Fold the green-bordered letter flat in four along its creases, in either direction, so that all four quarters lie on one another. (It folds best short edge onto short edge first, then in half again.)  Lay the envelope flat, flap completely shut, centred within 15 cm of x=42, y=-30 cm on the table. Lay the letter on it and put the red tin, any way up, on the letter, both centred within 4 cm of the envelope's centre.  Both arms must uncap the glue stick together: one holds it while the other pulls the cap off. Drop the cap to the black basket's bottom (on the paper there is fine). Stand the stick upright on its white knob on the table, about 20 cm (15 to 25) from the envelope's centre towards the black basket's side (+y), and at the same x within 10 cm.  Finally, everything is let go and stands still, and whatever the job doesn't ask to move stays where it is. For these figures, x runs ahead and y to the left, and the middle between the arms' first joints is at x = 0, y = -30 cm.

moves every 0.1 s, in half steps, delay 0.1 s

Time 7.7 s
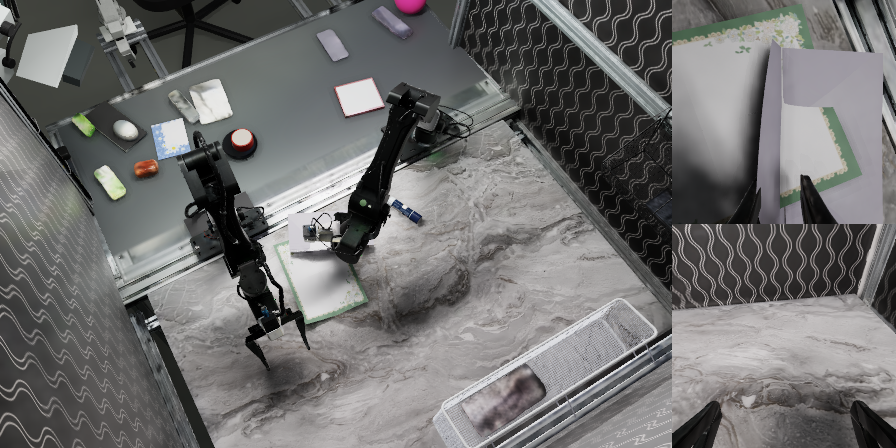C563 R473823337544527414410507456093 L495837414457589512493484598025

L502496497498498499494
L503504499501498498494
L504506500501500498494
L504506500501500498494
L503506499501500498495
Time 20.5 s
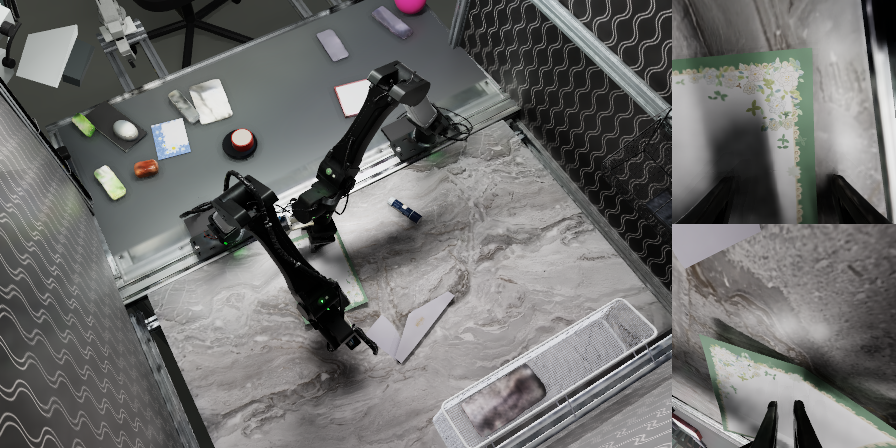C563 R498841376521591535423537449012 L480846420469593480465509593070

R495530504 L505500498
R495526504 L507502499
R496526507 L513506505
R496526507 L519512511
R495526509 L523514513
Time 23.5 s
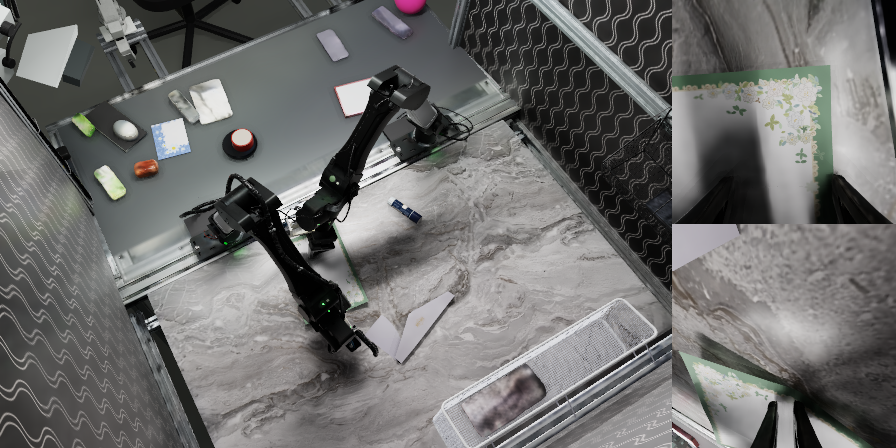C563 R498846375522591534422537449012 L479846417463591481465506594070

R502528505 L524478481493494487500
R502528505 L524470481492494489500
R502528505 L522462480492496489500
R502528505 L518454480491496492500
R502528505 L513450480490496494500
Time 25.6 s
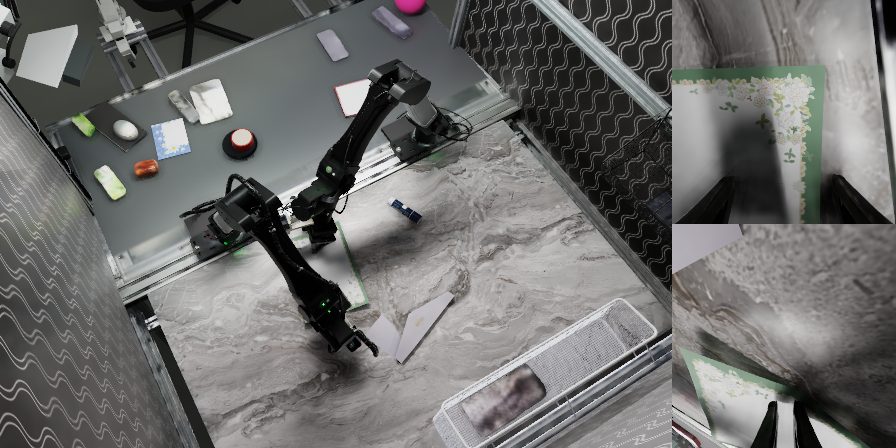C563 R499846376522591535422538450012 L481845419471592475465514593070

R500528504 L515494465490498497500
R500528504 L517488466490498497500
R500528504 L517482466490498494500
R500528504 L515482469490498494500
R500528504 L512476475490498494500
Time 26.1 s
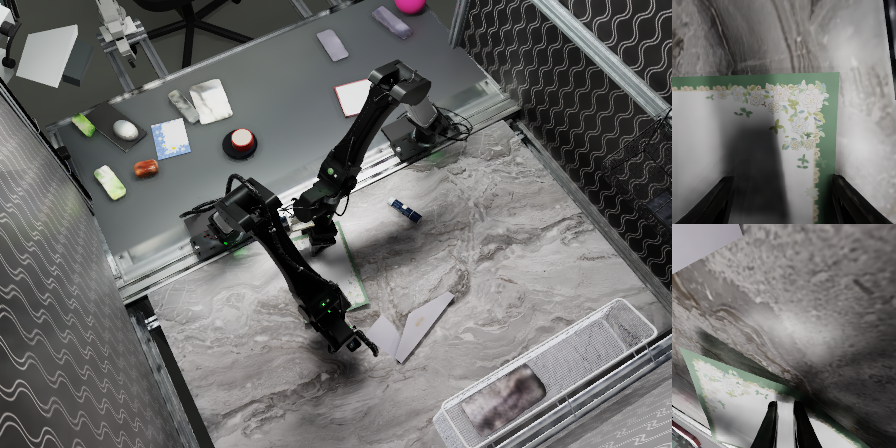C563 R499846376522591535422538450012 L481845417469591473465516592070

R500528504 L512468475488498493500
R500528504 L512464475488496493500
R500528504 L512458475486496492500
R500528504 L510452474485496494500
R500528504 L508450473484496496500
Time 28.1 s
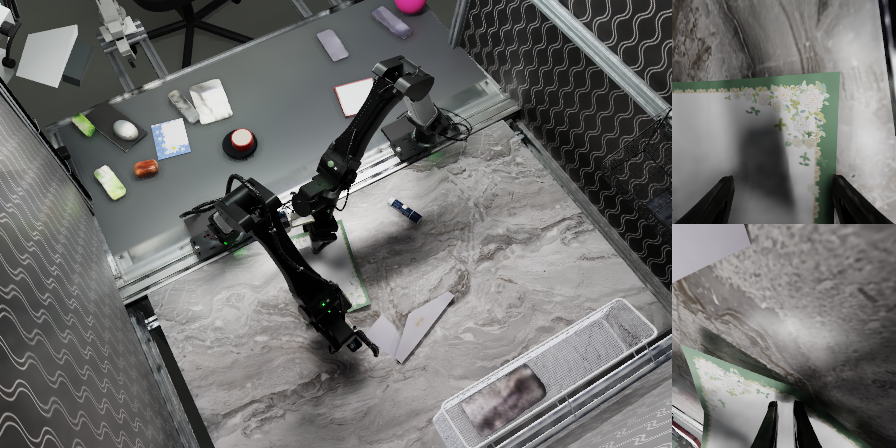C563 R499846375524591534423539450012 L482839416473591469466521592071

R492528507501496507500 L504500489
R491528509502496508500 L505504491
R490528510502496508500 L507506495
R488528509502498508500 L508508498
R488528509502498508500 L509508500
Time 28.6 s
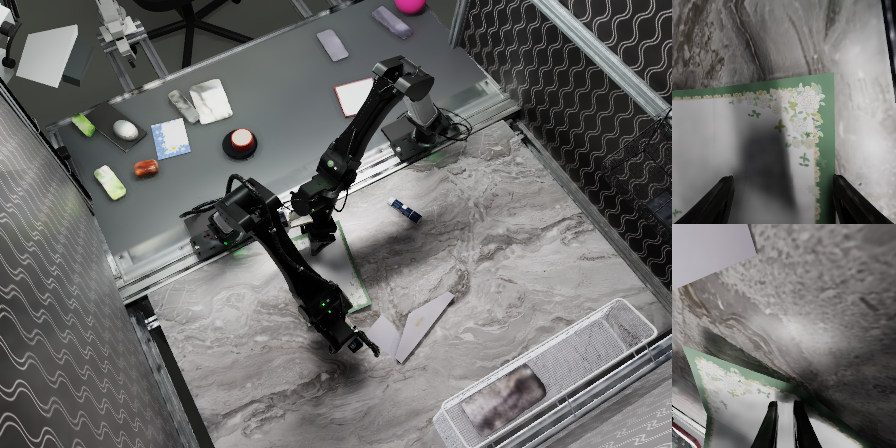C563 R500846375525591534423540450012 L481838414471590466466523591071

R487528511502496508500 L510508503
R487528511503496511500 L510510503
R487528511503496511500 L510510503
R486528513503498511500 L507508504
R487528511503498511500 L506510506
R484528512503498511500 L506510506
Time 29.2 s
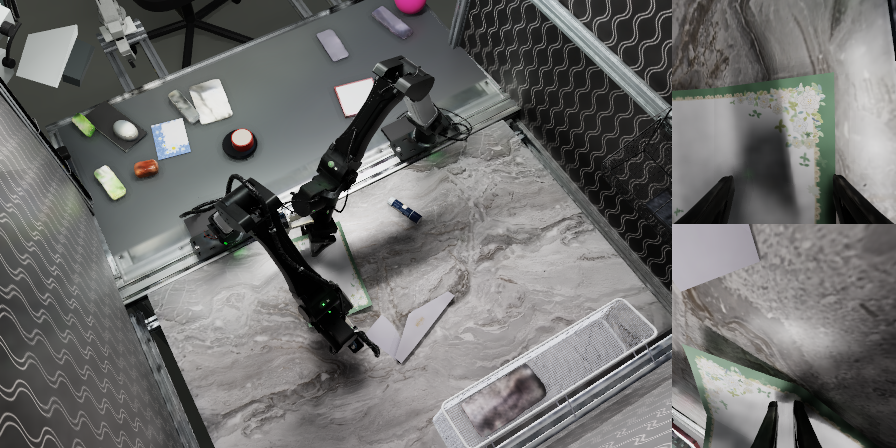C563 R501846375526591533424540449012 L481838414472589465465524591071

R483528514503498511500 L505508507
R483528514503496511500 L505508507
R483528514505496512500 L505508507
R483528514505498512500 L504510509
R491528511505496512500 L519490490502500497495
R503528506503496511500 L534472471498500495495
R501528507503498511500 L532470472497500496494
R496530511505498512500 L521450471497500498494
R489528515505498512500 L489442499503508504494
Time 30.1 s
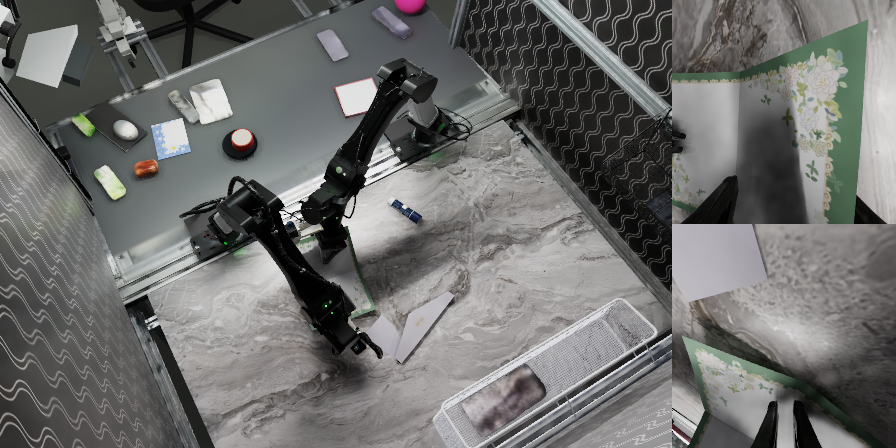C563 R502846373526591533424540449012 L491836405479589460460530587064

R489528515505498512500 L465438517511518509494
R489528515505498512500 L460442523515522511494
R490528513505498512500 L467454523517522510494
R492528514505498512500 L476470519522520510494
R492528514505498512500 L467490534525522509494
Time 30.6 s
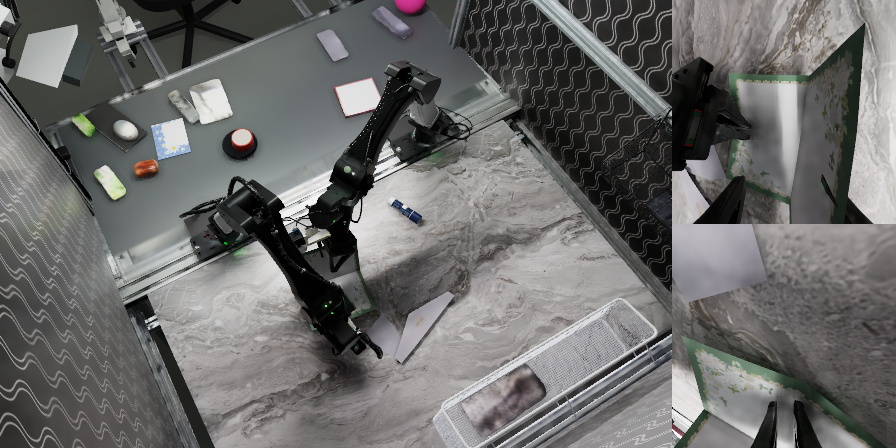C563 R502846374526591533424540449012 L495824394482586452458537583053

R490528513503498511500 L456508551525524509494
R490528513503496511500 L443528573527524508494
R489528515503496511500 L437536584529524509494
R489514512505498512500 L437536584528522511494
R488500509505498512500 L437536584528522511494
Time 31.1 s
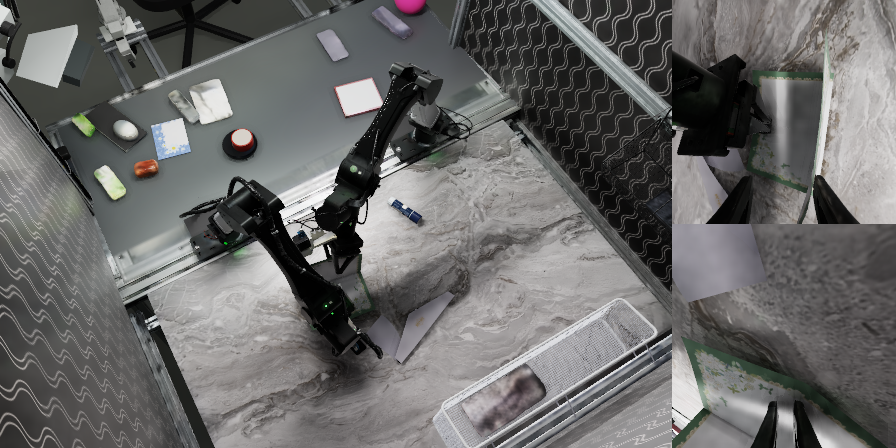C563 R502846374526591533424540449012 L497820391483585451458538582043

R489472508503498511500 L440534579526522510494
R489442508503498511500 L441526573525520512494
R492444502501498507500 L442524571525520512494
R479436484 L442524571525520512494
R465434476 L442524571525520512494
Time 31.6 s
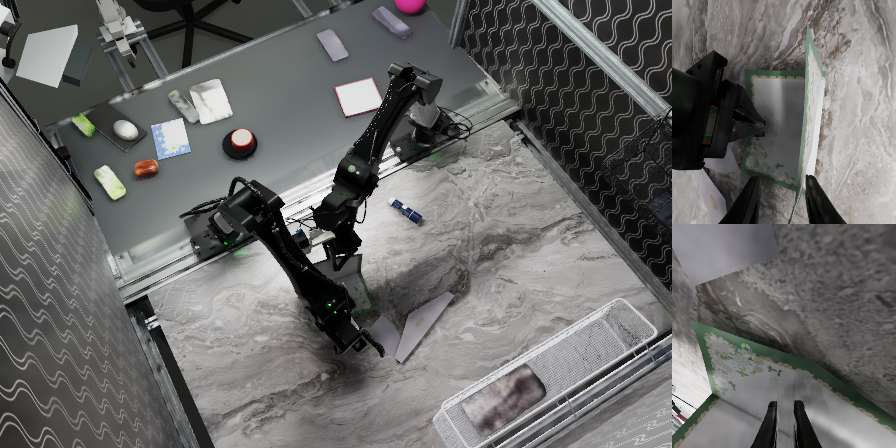C563 R501842376521590537423539450012 L496821393483586452459538583032

R460428473493498501500 L449524563523518513494
R471434470490498497500 L465520547519514511494
R473440474490496497500 L481512530515508511494
R473450478492496498500 L487504516509506508494
R472452477491496500500 L491500509506504506494
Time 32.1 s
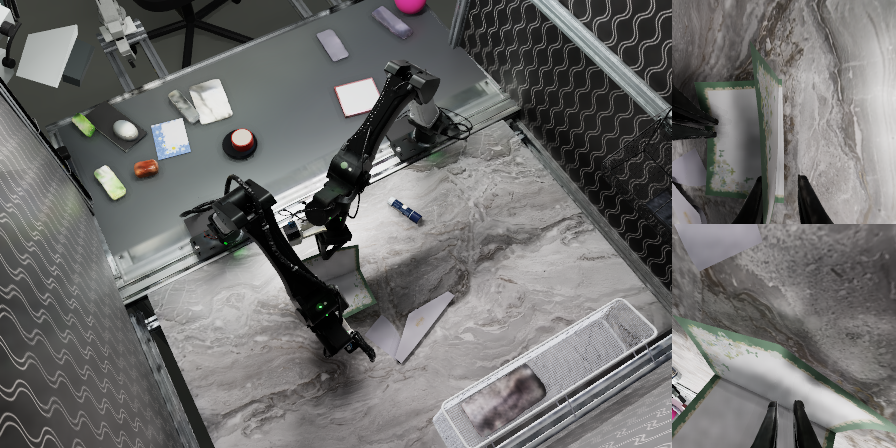C563 R496837373521590539422539451012 L491824401477589461464529589021

R473452474489498499500 L494500503503502504494
R477452476489496496500 L496498500501502503494
R480452478489496496500 L497498496499500502494
R480454478489496496500 L500498496497500501495
R480454478489496496500 L500498496498500499495
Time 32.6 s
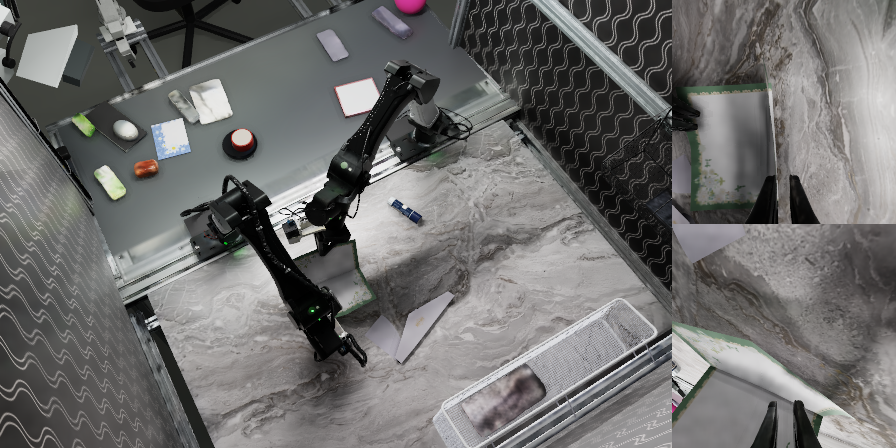C563 R493834371520590539422539451012 L489824402474590464465526590010

R482456479489498499500 L500498496498500499495
R487460482489498499500 L499498497498500499495
R491462483488498498500
R492466486490498497500 L500502504
R492466486490498497500 L500502504
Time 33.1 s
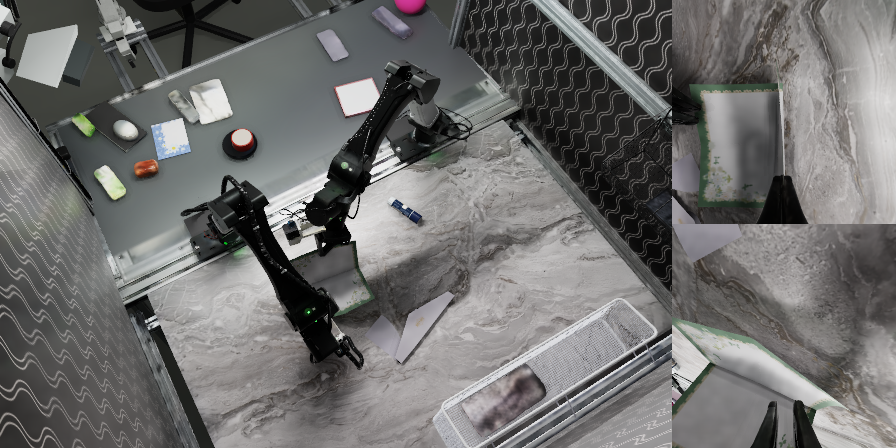C563 R491833370520590539422539451012 L490824401475589462464527589001

R493466487490498497500 L500502504
R495470488490498497500 L500502504503500499507
R498480492492498498500 L500502504
R497494496 L501502503
R498504499
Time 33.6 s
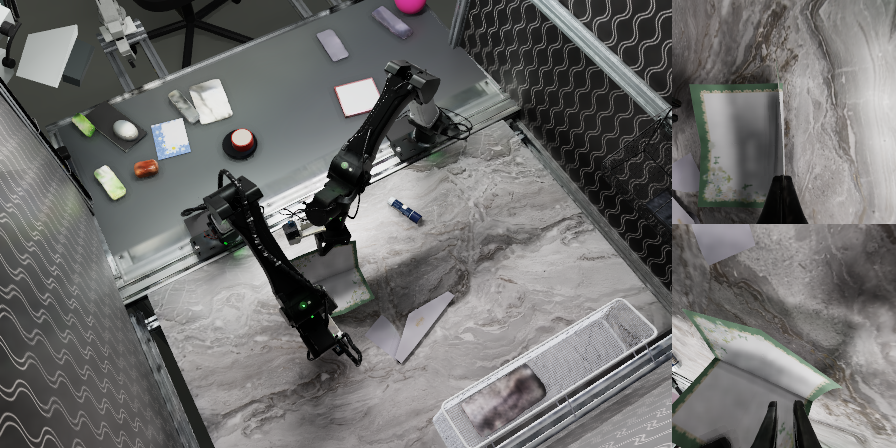C563 R490828369521591535423538449012 L490824401475589463464527589001

R498504499
R500504500
R500504500
R500504500
R502504501
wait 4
L513490501510496503500
L526478503520492509500
L538478505531488515500
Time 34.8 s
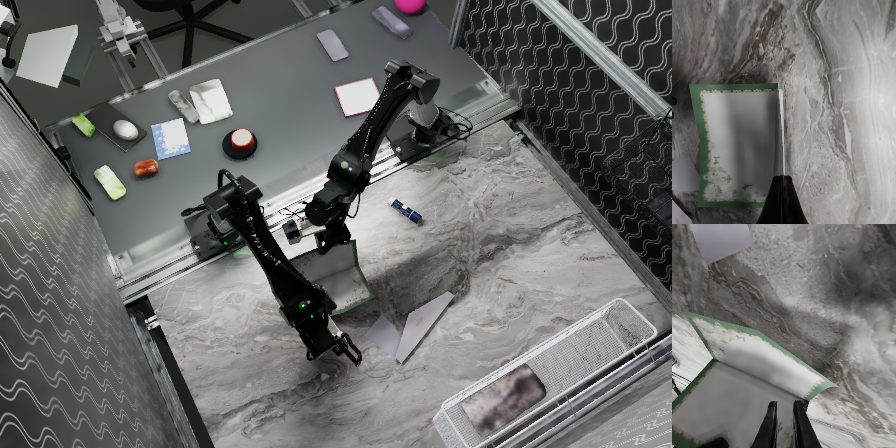C563 R490828369521591535423537448012 L490823402475590466464524590001

L549480502535482520500
L551488503538480521500
L547494510539482524500
L544496515540484527500
L546496516539484529500
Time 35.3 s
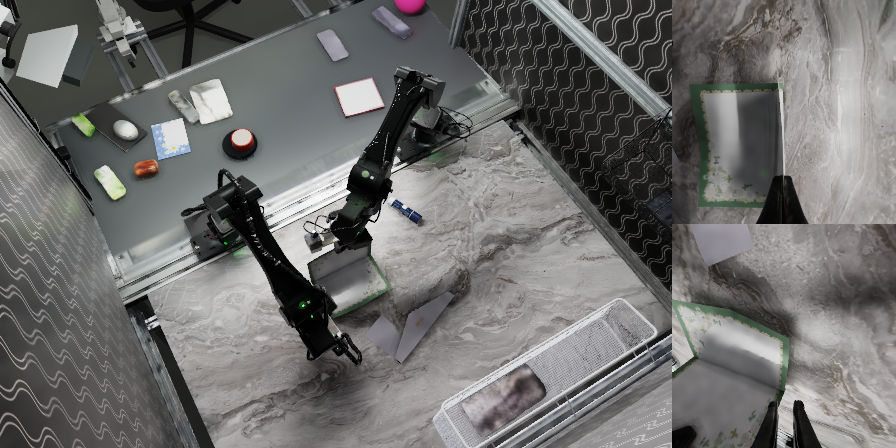C563 R490828368521592534423537448012 L501822402469594483451499587001

L544494515538484530500
L544496515537484532500
L545498518537486532500
L546500521536486534500
L540500522533488535500
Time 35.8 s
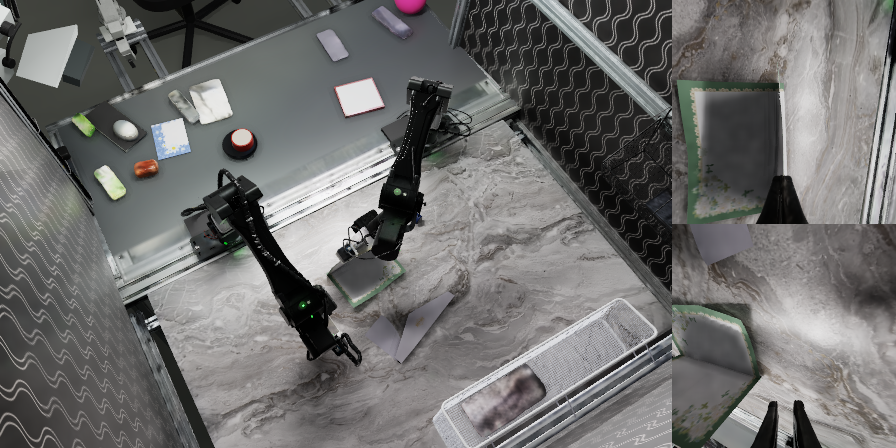C563 R490828368521591534423537448012 L513823404456590501442470576001

L537500523530490533500
L526502524523494529500
L516504525519496524500
L505508524513500518500
L498512520509502512500
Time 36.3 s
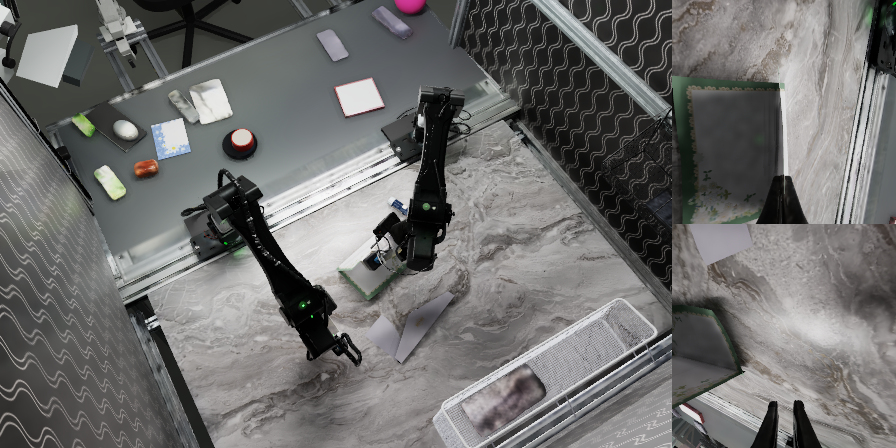C563 R490828369521591535423537448012 L521824405443582509440451564001

L502520508496504500521
L509524500484504488521
L518522489472504480529
L525510472460502473517
L527498460452502471511
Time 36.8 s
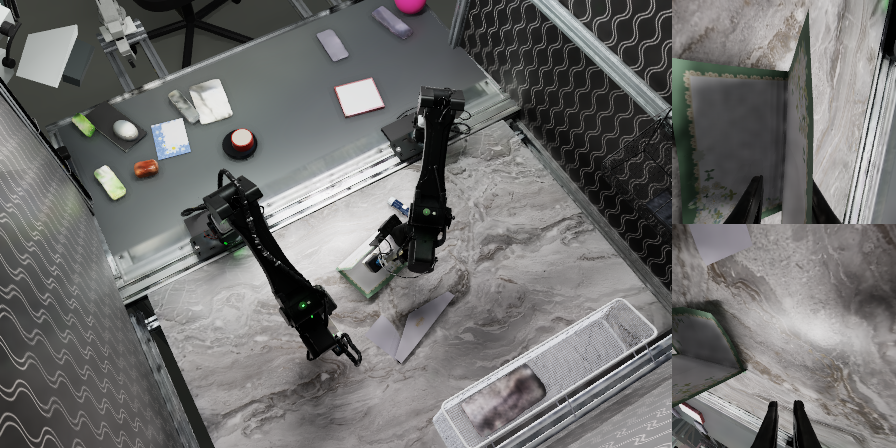C563 R490828369521591535423537448012 L523830406446584509439454564033

L531498453450502470500
L531506453450502470500
L532516456453502469500
L527516460455502470500
L523510458454502472500
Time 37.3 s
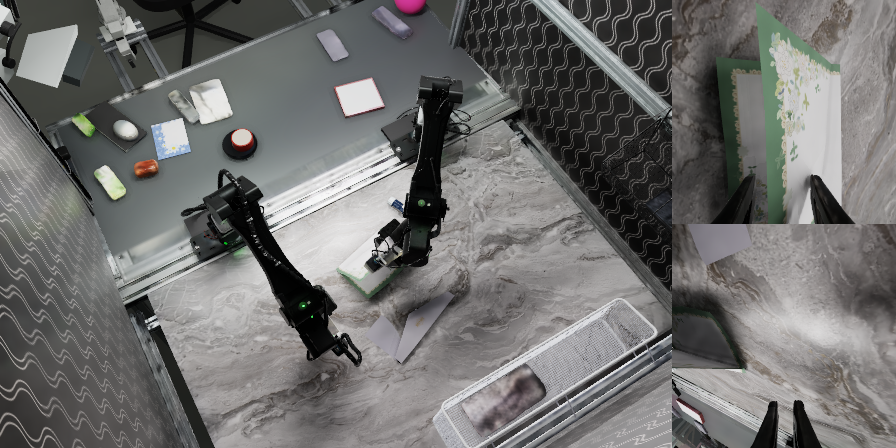C563 R490828369521591535423537448012 L528836402462592492434479572040

L520512456455502477505
L520516456461502483500
L518534460469502485500
L515544465476502489500
L512544475483502493500
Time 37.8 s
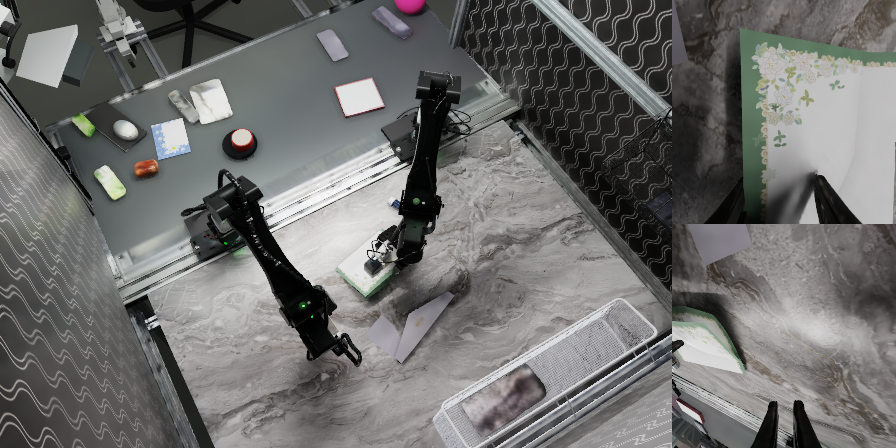C563 R490828369521591535423537448012 L530842399472594478432497574045

L506534481487504495500
L505516482488504498500
L504506484488504498500
L505468487490502497500
L504428493492502498500
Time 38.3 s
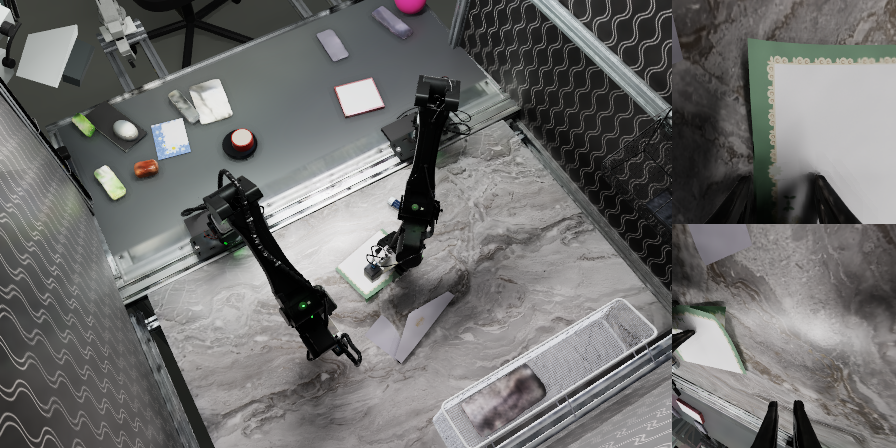C563 R490828369521591535423537448012 L531846397473593476433500574045

L504430493493502496500
L503434486488502498500
L504452489488502498500
L505466491489502499500
L503468490489502499500
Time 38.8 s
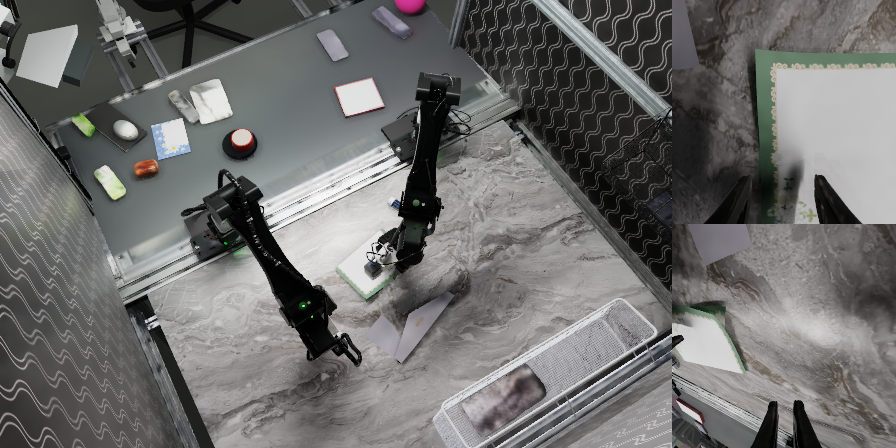C563 R490828369521591535423537448012 L531842397474594478433499574045

L503466486487502499500
L503468486487502499500
L502476488489502499500
L500490491494500499500
L498500495
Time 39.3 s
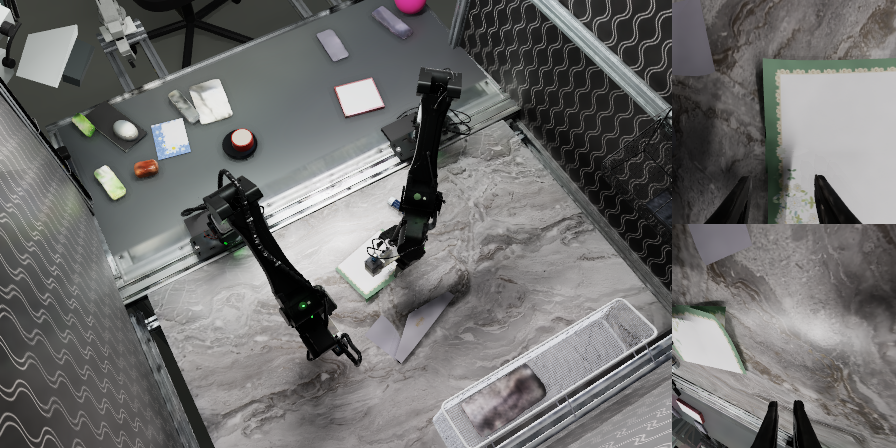C563 R490828369521591535423537448012 L531837396474593474434503575045

L500502496
L500502496
hold
hold
hold
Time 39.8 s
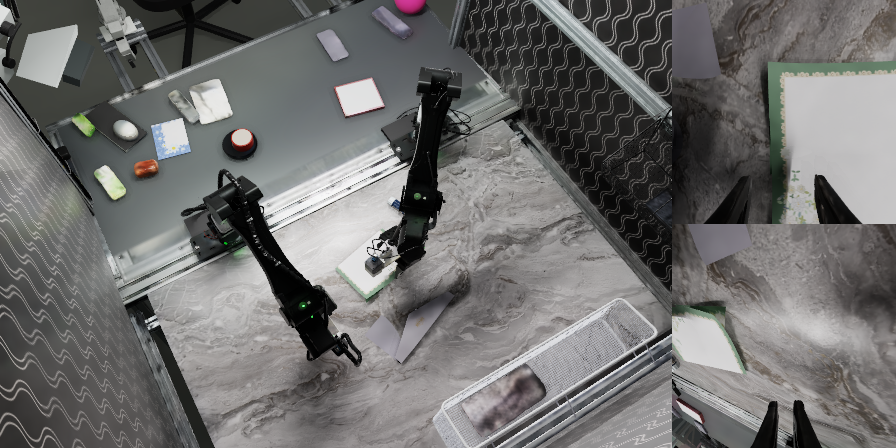C563 R490828369521591535423537448012 L532837396475593472434504575045

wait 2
L499504502
L499504502
R517490519488500498506 L502490513503492511500
R536480538473500494506 L503476523507484520500
R552480554461500492526 L503470540507480529495
R566474550449502485523 L506470551508476534495
R553478516453506485513 L502480545508480527494
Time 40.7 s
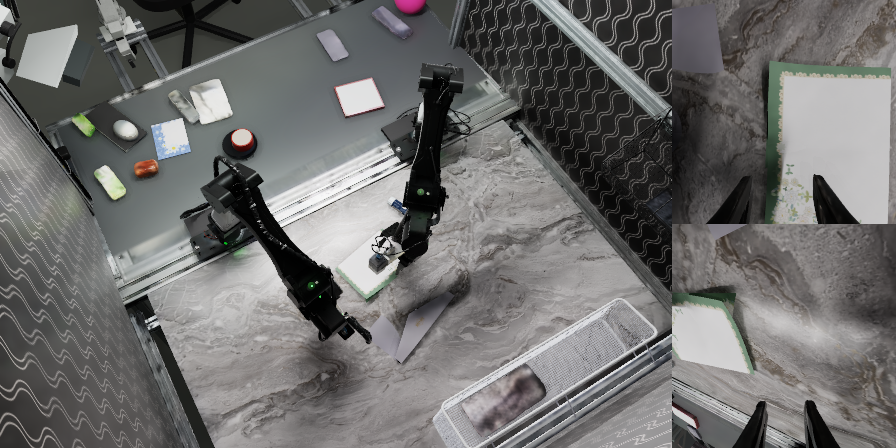C563 R494829379520593530425534444033 L532834398470591472429499570042

R552494506455510486524 L497490542508482530494
R559504505450512486524 L495498545507480532494
R549502502457510487513 L498500545508484527494
R559498510454508484512 L498502540507482529494
R565498502447512480512 L497502535505480532494
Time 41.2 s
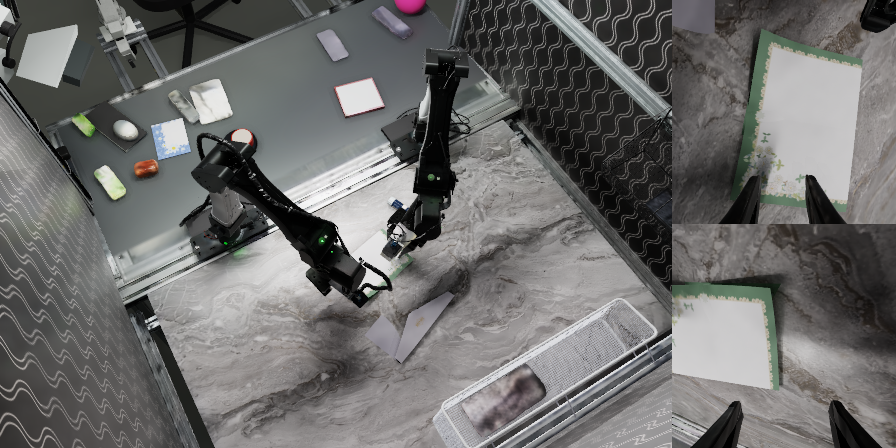C563 R501833390522597512427524436065 L534834407461588471422485560032

R556496495453512481506 L496506532505484528494
R558504498454510479500 L497514530505482528494
R559504485454512476500 L493516521502484529494
R553506484454512476500 L493518521503484527494
R547500481464510478500 L493518512502490522494
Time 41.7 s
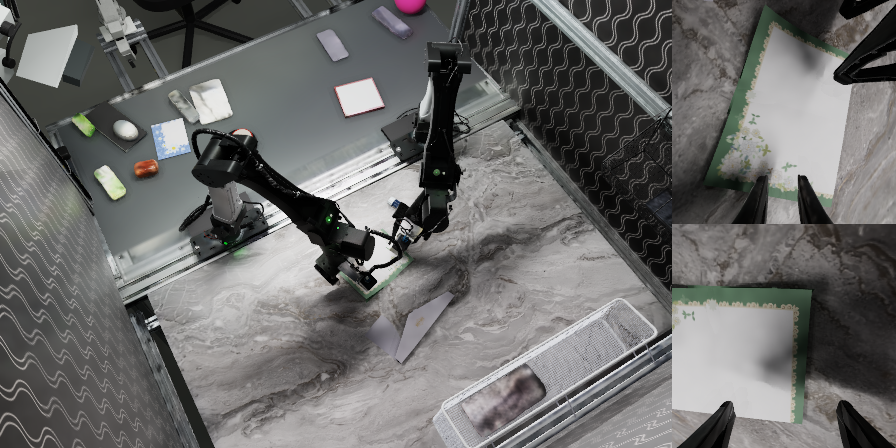C563 R507840397524597494428513432074 L535837413454583469418472549021

R542496466473512478500 L489516503498496515494
R537496463479512479500 L491516500497498510494
R530500466484510484500 L494524503500500509500
R525502472486508488500 L493528508503500506500
R525500472486506488500 L494530510505502507500
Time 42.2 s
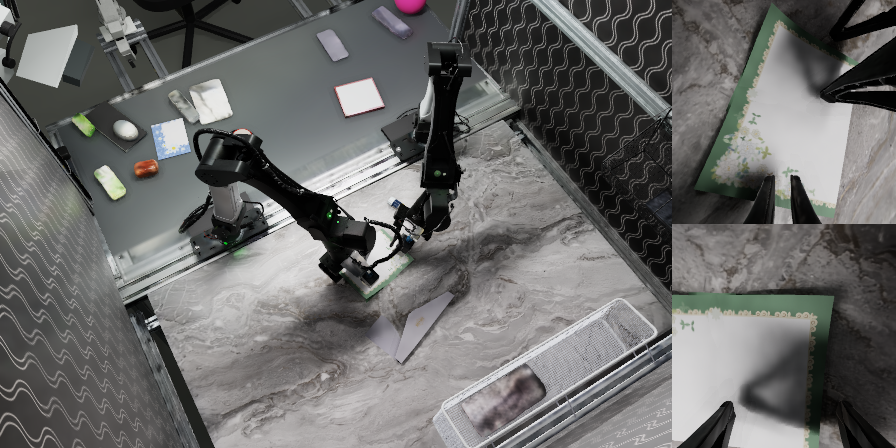C563 R510844397528595486428511432074 L535839412451580465417469547012

R521500475486506488500 L495530513506502506500
R518502476488506489500 L495532513506502506500
R514500478489506491500 L495528513506502506500
R510506483491506492500 L497530517506502506500
R503510486491506495500 L500528521506502506500
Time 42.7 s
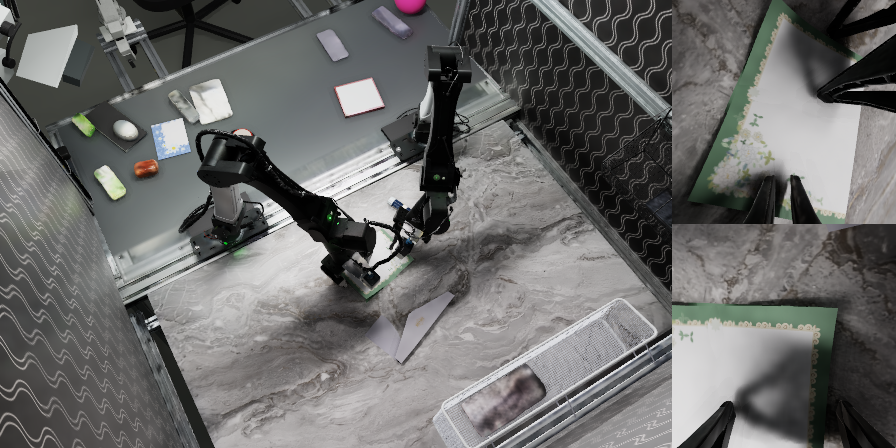C563 R511845396531594483428512432074 L534842412451580465417469547012

R500514488493506496500 L502530522506500506500
R496514491494504499500 L500526521506502506500
R495514493496504500500 L497522517506502506500
R492514493 L497518514506502506500
R492514493 L497516514506502506500
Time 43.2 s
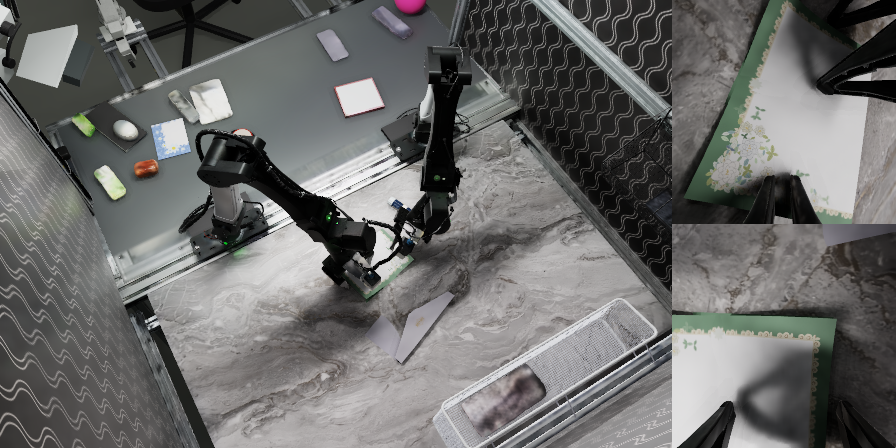C563 R512845395533592481427512432074 L535844413451580465417469547012

R491514495 L496518516506502506500
R490514494 L496516516506502506500
R491514495 L497516514505502503500
R491514495 L497508510
R490514494 L497506505
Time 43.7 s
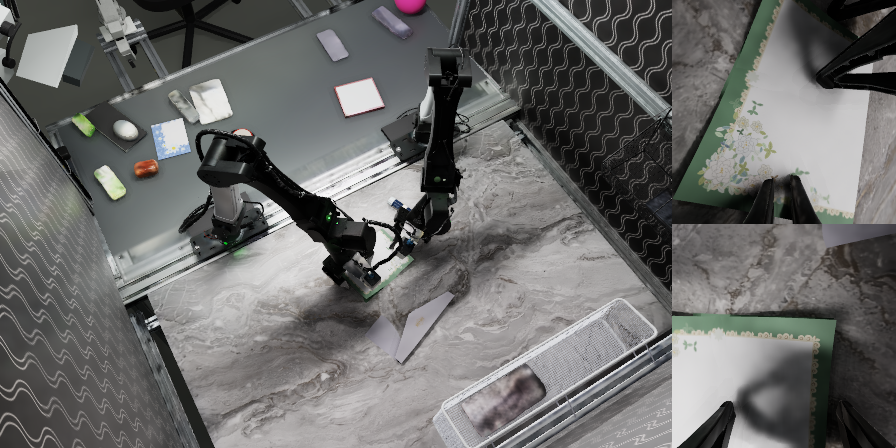C563 R512845395534592481427512432074 L535845414449579466418467546012

R490514494 L499506506
R490514494 L499506506
R490514494 L499506506
R490514494 L499506506
R490514494 L499506506
R491514495 L501504507
R490514494 L502504505
R490514494 L502504505
R490514494 L502504505
R495520504496506503500 L506514510
R499524513496506503500 L511524513
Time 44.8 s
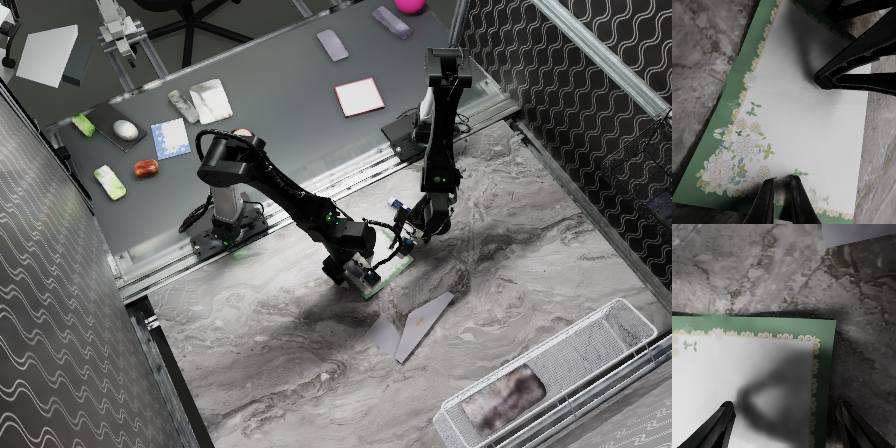C563 R512845395534592481427512432074 L535845414448579466418467547012

R505524519496506503500 L508524514
R511524522 L507524513505500498500
R516520525 L508524511507498495500
R522514526509504500500 L509524512507498495500
R523508524510502499500 L509524512508498493500
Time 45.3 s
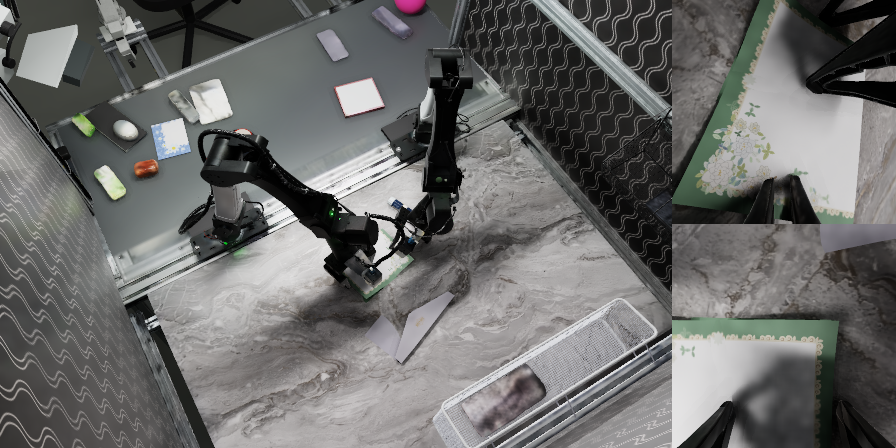C563 R514846396532591474426507434074 L535845414446576465420465549012

R521504521512502500500 L511524513508496493500
R519500515510500499500 L509524512508496493500
R522496514511500497500 L511524513508496493500
R520490513509500496500 L512524511508496493500
R520484513508498493500 L512524511508496493500
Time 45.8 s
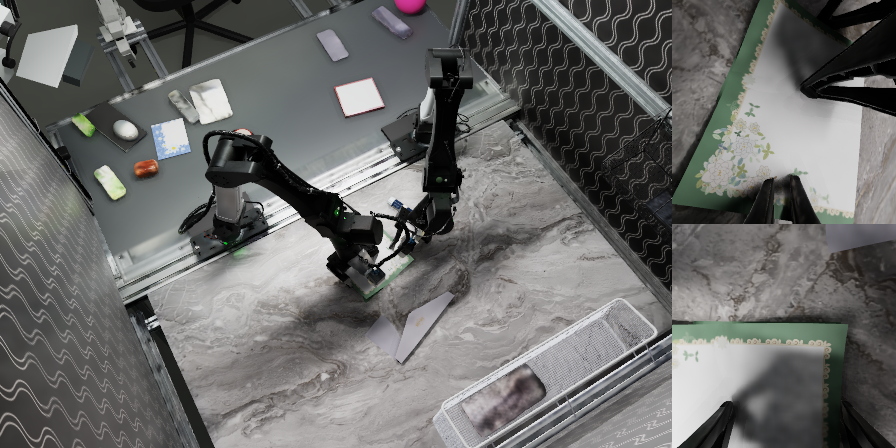C563 R514846396529592474424506435074 L535845414445576465420465549012

R518476512508498493500 L512524511508496493500
R519470511508500493500 L509524512508496493500
R519468511508500491500 L509524512509496491500
R524464506504500489500 L511524513509496491500
R526458503502500488500 L512524511509496491500
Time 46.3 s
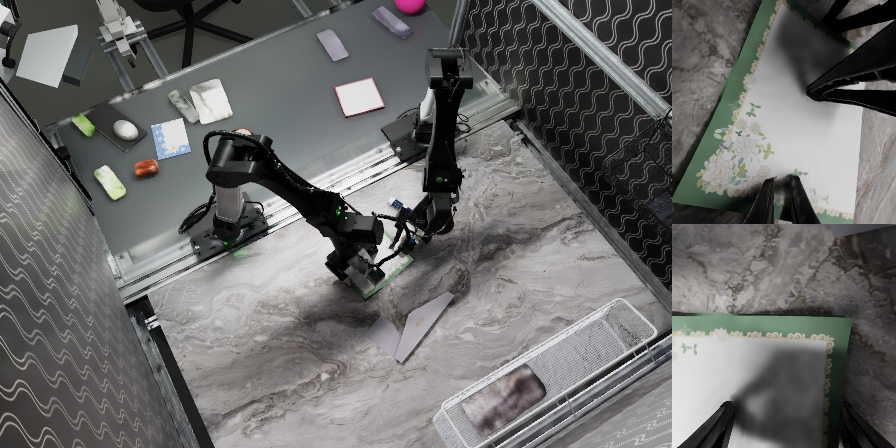C563 R513846397527594477425505435074 L535845414445576465420465549012

R526452503502500488500 L509522512508496493500
R528448499502500485500 L510522510508496493500
R529444493498502483500 L510522510508496493500
R533444491496502482500 L509522512508496493500
R534446489495502481500 L511522513508496493500
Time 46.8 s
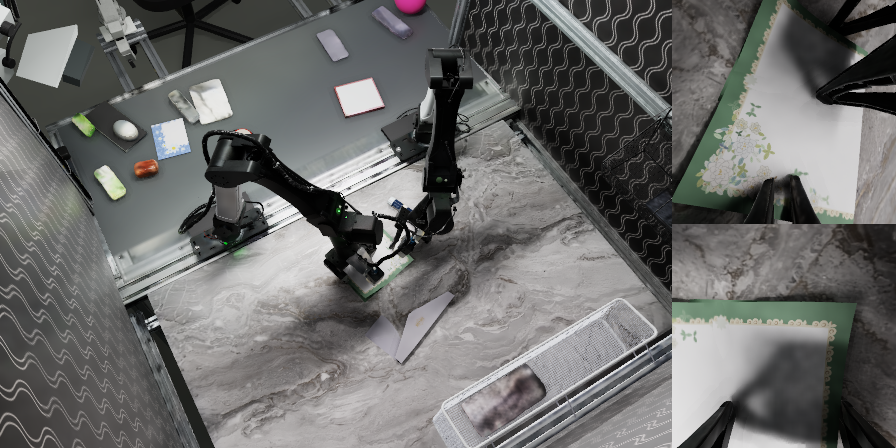C563 R512845399524595481425506434074 L535845414445576465420465549012

R535450487495502481500 L509522512508496493500
R535452487495502481500 L509522512508496493500
R535454487495502481500 L511522513508496493500
R536454488495502481500 L511522513508496493500
R536458488494502483500 L511522513508496493500
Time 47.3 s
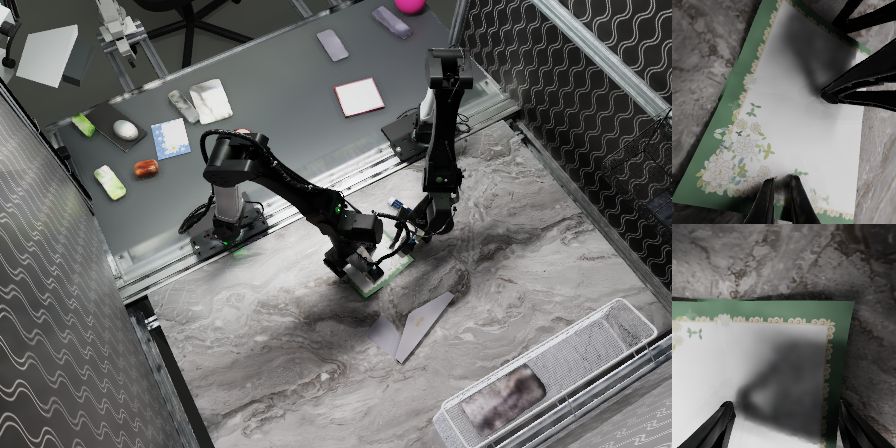C563 R512844399525595481425507434074 L535845414445576465420465549012

R531468490494502485500 L509522512508496493500
R514486492495502493500 L509522512508496493500
R499500493 L509522512508496493500
R496504495 L511522513508496493500
R496504495 L511522513508496493500
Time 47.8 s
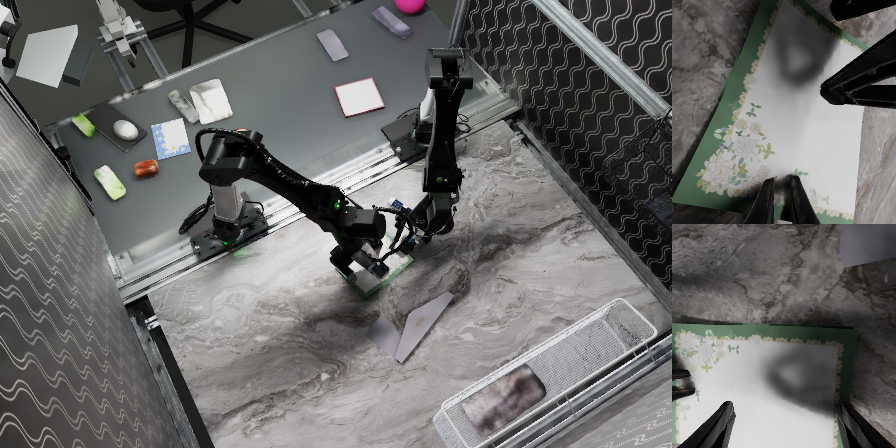C563 R517838398533592480426512434074 L535845414445576465420465549012

R495504497 L509522512508496493500
R495504497 L509522512508496493500
R494506499 L511522513508496493500
R496506500 L511522513508496493500
R496506500 L509522512510496494500
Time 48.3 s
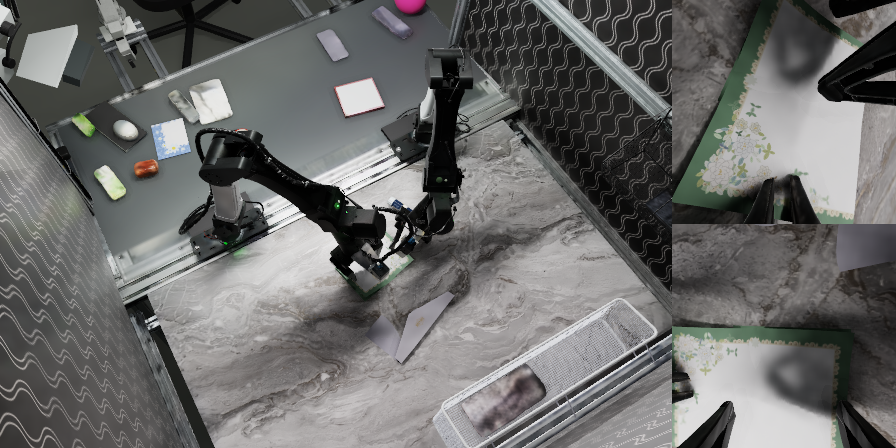C563 R517838397533592479425511434074 L535845414445576465420465549012

R495506502 L511522513511496492500
R495506502 L509522512509496491500
R495506502 L510522510508496493500
L510522510508496493500
L510522510508496493500
L510522510508496493500
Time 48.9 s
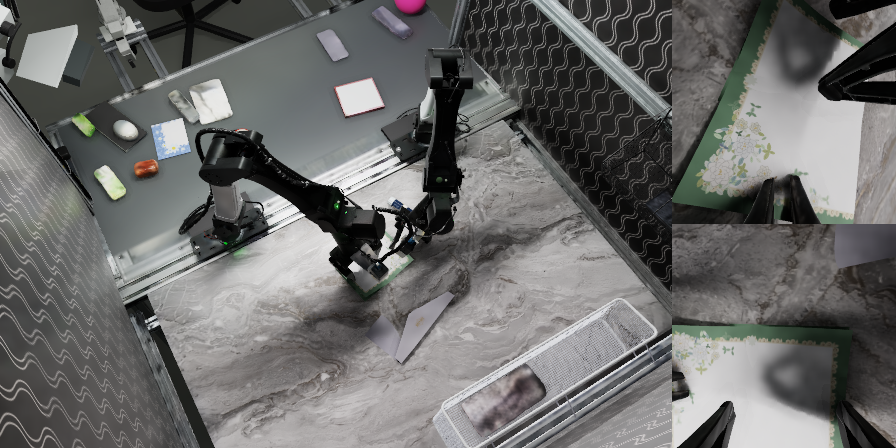C563 R516839398532592479425511434074 L535845414445576465420465549012

R497496498 L509522512508496493500
R492492493 L509522512508496493500
R487490490 L511522513509496491500
R484490487 L511522513509496491500
R485492489 L511522513508496493500
R483496493 L510522510508496493500
R482500495 L510522510508496493500
R481502494504494500500 L509522512508496493500
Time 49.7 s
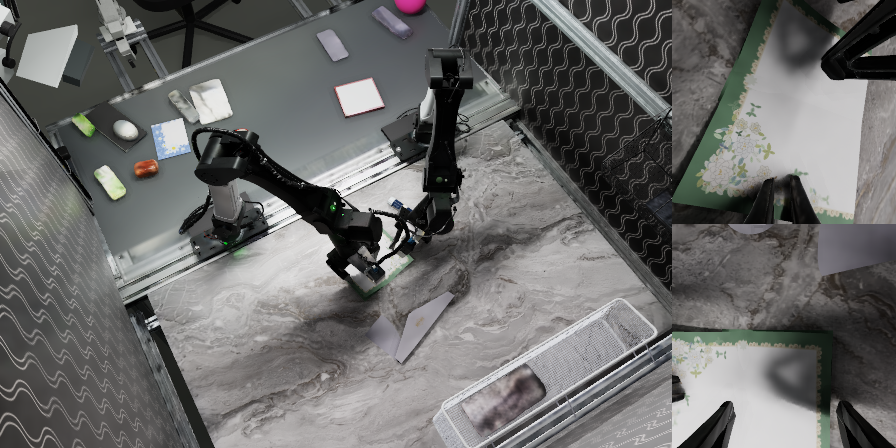C563 R515838395532592477424511436074 L535845414445576465420465549012

R487502495504494500500 L511522513508496493500
R493500501503494499500 L509522512509496491500
R502496505503494499500 L509522512509496491500
R503496506504494497500 L511522513508496493500
R503494506504494497500 L510522510508496493500
